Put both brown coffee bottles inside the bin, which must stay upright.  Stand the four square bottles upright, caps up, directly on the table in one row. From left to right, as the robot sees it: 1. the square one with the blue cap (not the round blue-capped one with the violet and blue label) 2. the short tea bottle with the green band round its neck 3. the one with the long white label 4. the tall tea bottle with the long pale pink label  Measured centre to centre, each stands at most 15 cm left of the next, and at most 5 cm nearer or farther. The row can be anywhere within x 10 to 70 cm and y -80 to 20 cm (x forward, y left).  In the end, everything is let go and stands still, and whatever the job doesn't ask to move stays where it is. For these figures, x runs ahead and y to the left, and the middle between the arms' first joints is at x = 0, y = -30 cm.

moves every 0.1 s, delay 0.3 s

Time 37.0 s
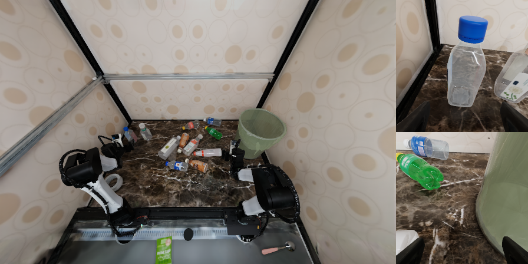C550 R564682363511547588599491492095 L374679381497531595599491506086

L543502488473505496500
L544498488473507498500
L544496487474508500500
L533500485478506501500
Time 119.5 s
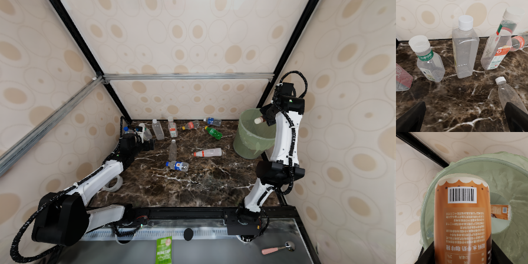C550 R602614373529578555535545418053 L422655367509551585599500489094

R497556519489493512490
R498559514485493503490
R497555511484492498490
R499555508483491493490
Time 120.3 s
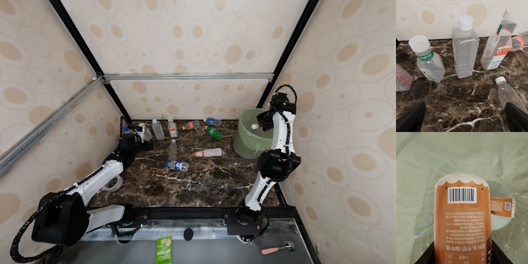C550 R604638379517590540536532412053 L422655367509551585599500489094

R495558501482491494490
R494560500482492495490
R493559499483492496490
R494543498487494498490
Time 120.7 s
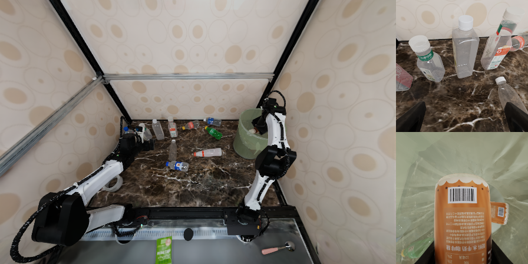C550 R604650379522593530544518412053 L422655367509551585599500489094

R496538499489494497490
R496536499490494496490
R495534498490495497490
R495534498492495496490
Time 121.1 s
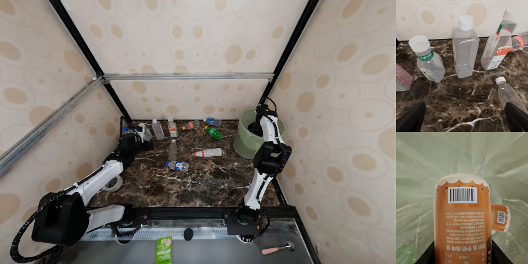C550 R603660379524594522547509412053 L422655367509551585599500489094

R497532499494496494490
R497528498494496495490
R496520499496497497490
R496514500497497499490
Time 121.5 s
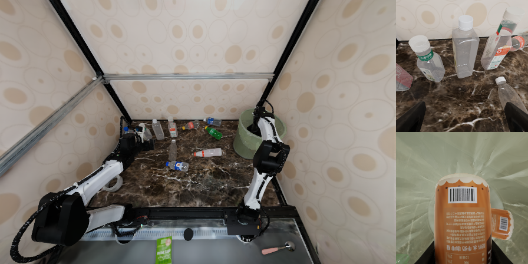C550 R604668379528594519549503413053 L422655367509551585599500489094

R494517497496498500490
R493518495495498501490
R493518494495499502490
R493515494495499502490
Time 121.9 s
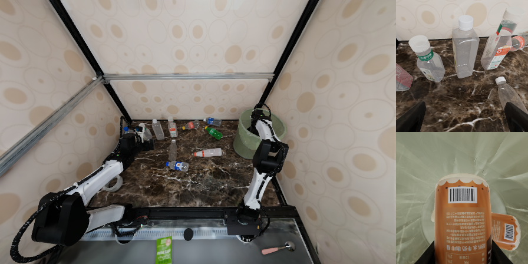C550 R604672380530593520550502413053 L422655367509551585599500489094

R493513494495498502490
R493512494495498502490
R493511495495499502524
R493510496495499502524
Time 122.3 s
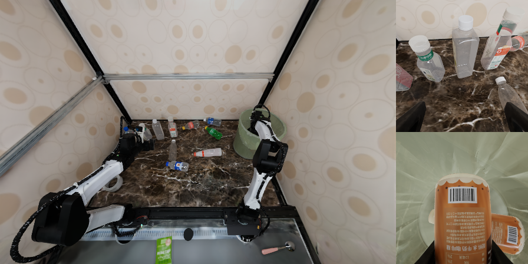C550 R604673379530593520550502413053 L422655367509551585599500489094

R493509496495499502521
R493509496495499502500
R493509496495499502500
R493509496495499502500
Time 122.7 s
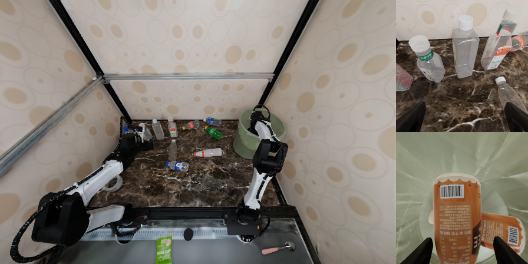C550 R604674379530593520550502413074 L422655367509551585599500489094

R493509496495499502500
R494509497496499502500
R495508498497499502500
R497506499
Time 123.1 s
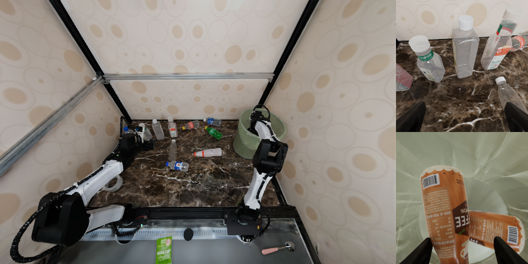C550 R604674379530594519550501413075 L422655367509551585599500489094

R498504499
hold
hold
hold
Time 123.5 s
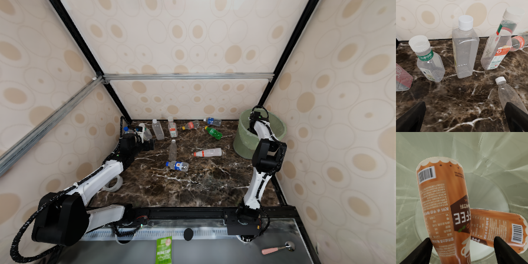C550 R603676378528595516551500414075 L422655367509551585599500489094

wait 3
R498479497500499501500
R496458493499498501500
R499437497505497500500
R501428499510497498500
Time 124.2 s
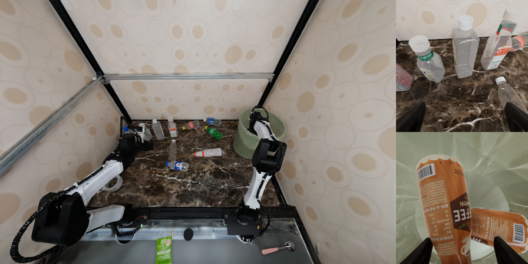C550 R602675378527595516551500414075 L422655367509551585599500489094

R504427499514497495500
R507420501518498493500
R505415501521498493500
R502414499521499494500
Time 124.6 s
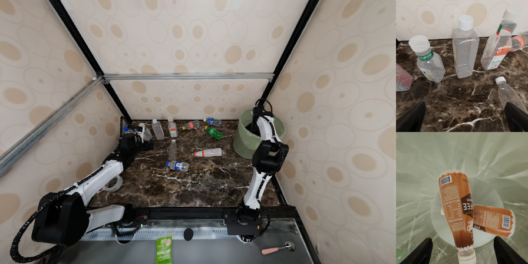C550 R602659380528593523552505415075 L422655367509551585599500489094

R498417489520500496500
R496420481519501498500
R494423472518502500519
R494422467518502500519
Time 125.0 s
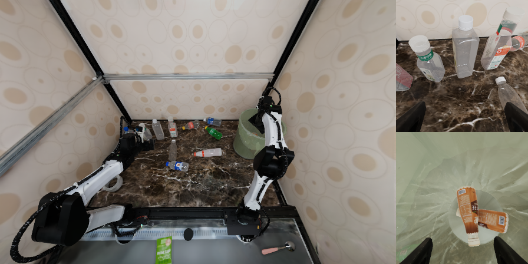C550 R603638382532586540553519417075 L422655367509551585599500489094

R494425467518502499511
R494429467518501498500
R497452477512501497500
R500474486507501497500
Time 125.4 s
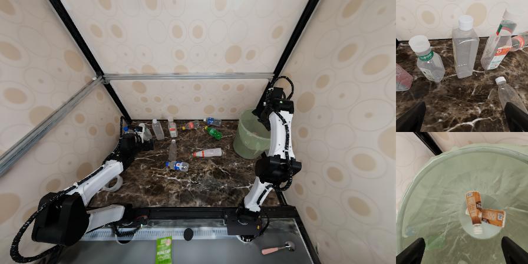C550 R600618375532579553553531421093 L422655367509551585599500489094

R503488494503501498500
R504493497502501498500
R504492497503501498500
R504491498503501498500
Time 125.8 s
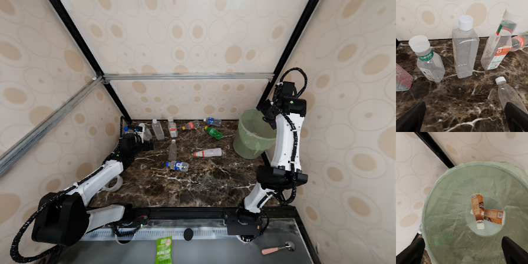C550 R598608370533574558553536423094 L422655367509551585599500489094

R504491498503501498500
R504490498504501498500
R504490498504501498500
R504491498503501498500
R503490498503501498500
R503492499503501498500
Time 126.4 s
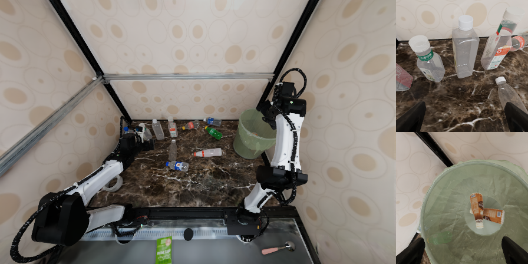C550 R598609370533575558553536423094 L422655367509551585599500489094

R503493499502500498500
R502495500
hold
hold
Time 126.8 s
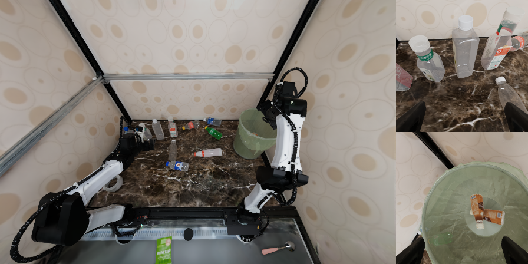C550 R599607369534573559553537424094 L422655367509551585599500489094

hold
hold
hold
hold
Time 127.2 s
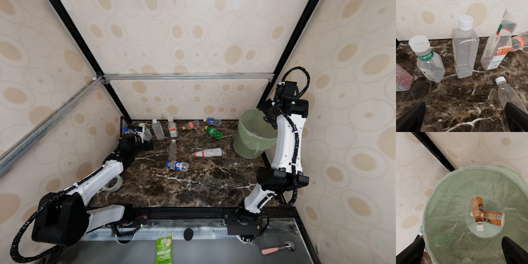C550 R599606369535572560553537424094 L422655367509551585599500489094

hold
hold
hold
R500502501
R500502501
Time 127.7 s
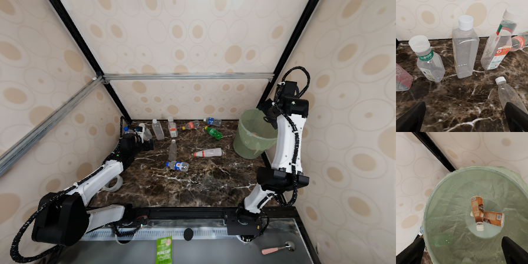C550 R599606369535572560554537424094 L422655367509551585599500489094

R500503501
R500504501
R500504501
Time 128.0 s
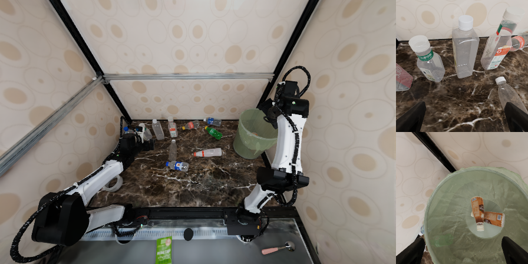C550 R599605369535572560554537424094 L422655367509551585599500489094

done
